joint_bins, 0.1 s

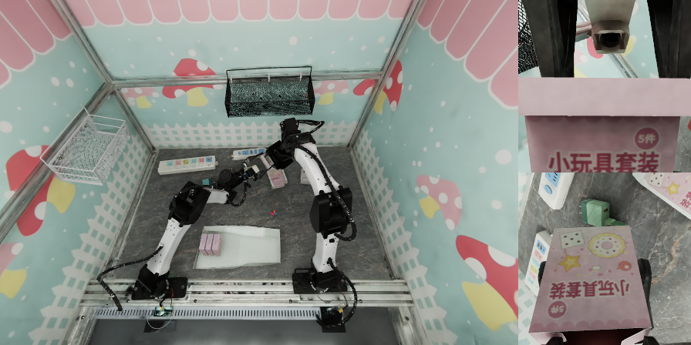R joints 13 108 108 -60 -22 67, 437 -141 221, 36 46 -81, -64 -51 -58, 44. L joints -34 147 91 80 30 28, 474 -117 173, 38 -86 34, -61 -51 -61, 65. Camera -152 -93 922, 60 0 -80, -3 -100 -2

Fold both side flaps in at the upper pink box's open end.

128 124 125 130 128 128 121 128 128 128 129 128 128 167
